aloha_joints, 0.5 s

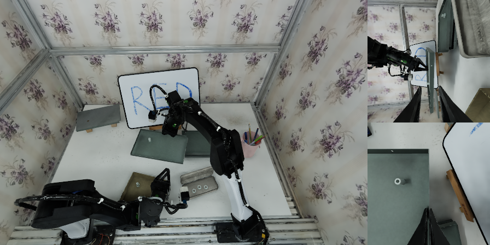R joints 30 128 119 -59 -22 -43, 408 14 146, 13 51 -85, 98 -20 2, 2. L joints -83 96 28 57 -65 80, 196 -7 144, 96 -28 -8, -7 3 -100, 28. Camera -146 -66 863, 65 -2 -76, -2 -100 0
[-1.456, 1.680, 0.480, 1.003, -1.140, 1.391, 0.30, 0.515, 2.225, 2.069, -1.035, -0.375, -0.757, 0.02]

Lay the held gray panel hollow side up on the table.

[-1.473, 1.560, 0.471, 0.477, -1.073, 0.985, 0.29, 0.573, 2.538, 2.459, -1.169, -0.434, -0.827, 0.00]
